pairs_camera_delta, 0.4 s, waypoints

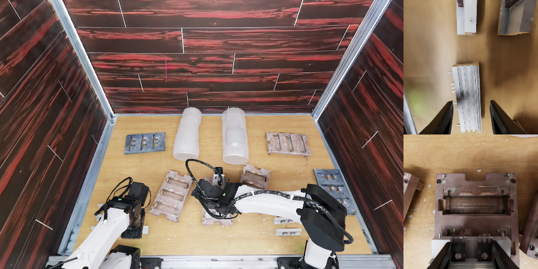R 57 246 854, -4 16 99, 100 2 3, 44. L -251 355 816, -16 58 80, 0 -81 59, 40. Camera 890, -1 -63 -78

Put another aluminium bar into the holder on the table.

R: position x=+3 y=+5 z=+3 rotation rx=-0.1 ry=-0.3 rz=+0.7 grip=-44 | L: position x=-1 y=+7 z=+6 rotation rx=-0.6 ry=+0.0 rz=+0.4 grip=+1
